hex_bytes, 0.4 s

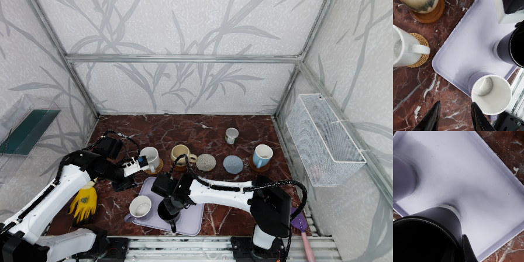R -77 781 272, -18 97 19, 82 4 56, 8. L -247 705 331, 36 92 16, 43 -1 -90, 39. Camera 877, 0 77 64, 100 0 0

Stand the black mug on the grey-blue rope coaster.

8097F77F48047EC7F5FFF7FC7FC8008067FA800936
